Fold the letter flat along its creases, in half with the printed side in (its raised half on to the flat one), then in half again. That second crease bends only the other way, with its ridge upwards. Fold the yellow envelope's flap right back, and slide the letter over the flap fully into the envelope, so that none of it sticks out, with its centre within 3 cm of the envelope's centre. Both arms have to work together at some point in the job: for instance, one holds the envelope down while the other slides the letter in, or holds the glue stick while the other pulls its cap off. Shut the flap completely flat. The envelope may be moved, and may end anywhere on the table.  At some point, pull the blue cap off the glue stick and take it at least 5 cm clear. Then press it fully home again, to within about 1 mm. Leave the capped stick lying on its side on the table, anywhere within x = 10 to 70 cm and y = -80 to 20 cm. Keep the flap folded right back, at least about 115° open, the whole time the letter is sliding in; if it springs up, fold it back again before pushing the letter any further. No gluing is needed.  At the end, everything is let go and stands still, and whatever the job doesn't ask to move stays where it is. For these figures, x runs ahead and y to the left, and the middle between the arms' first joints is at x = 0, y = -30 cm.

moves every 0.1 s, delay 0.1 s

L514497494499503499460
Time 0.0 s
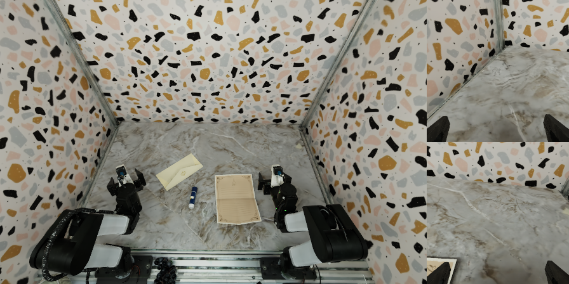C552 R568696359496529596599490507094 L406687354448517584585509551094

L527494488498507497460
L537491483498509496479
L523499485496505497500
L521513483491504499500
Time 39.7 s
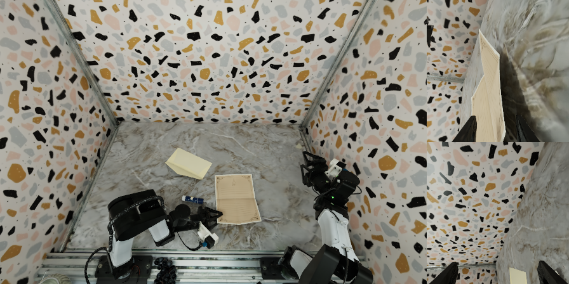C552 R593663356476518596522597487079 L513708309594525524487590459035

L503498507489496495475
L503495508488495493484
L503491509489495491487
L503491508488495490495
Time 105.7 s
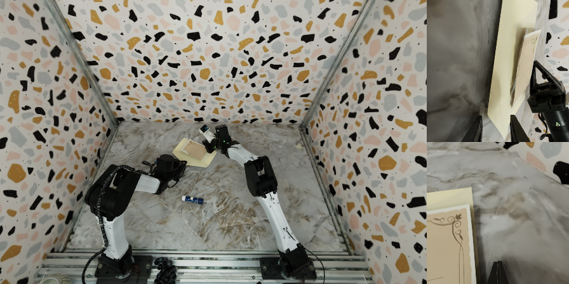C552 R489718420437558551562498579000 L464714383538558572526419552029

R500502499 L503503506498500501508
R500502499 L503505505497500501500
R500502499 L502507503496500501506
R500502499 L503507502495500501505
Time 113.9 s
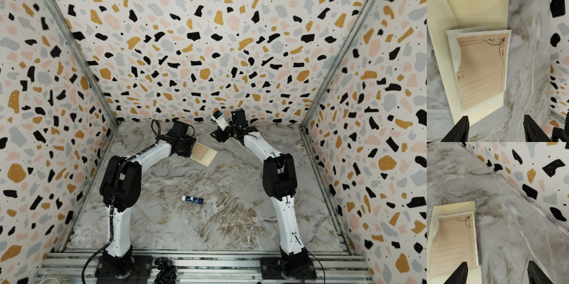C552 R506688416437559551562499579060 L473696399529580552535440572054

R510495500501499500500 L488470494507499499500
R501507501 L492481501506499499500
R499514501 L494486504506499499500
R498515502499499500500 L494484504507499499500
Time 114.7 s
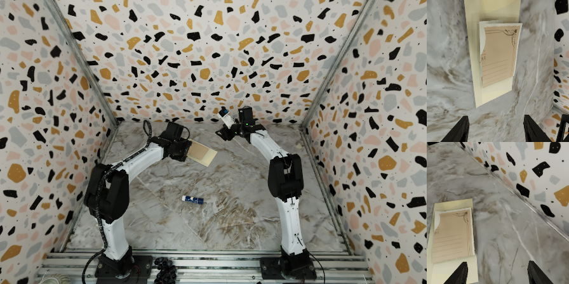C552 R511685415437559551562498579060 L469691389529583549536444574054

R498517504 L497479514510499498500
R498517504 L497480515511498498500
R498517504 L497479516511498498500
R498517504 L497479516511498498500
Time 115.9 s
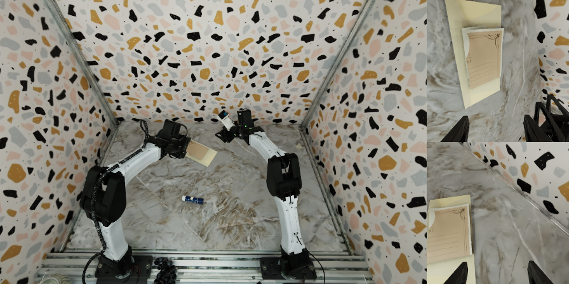C552 R511690416437559550562499579060 L469686392530577556534437569054

R499497500
R499497500
R499497500
R500497500
R500497500
R501497501
R501497501
R501497501
R501497501
R501498501
R500498500
hold
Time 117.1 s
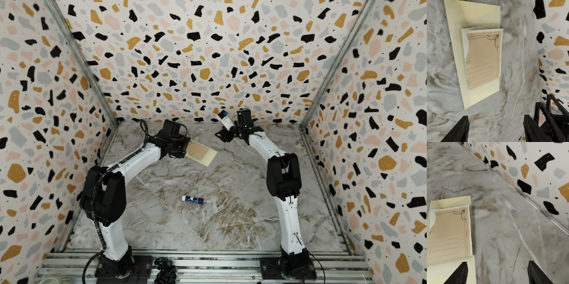C552 R511689416437559550562499579060 L469686392530577556534436569054

hold
hold
hold
hold
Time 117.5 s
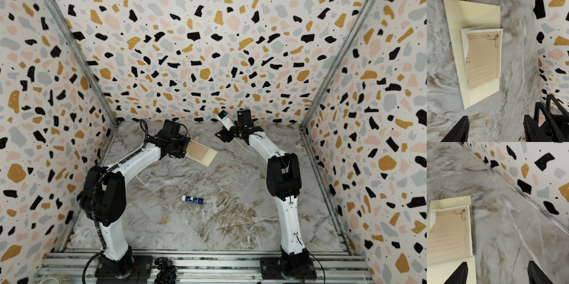C552 R511689416437559550562499579060 L469686392530577556534436569054

done
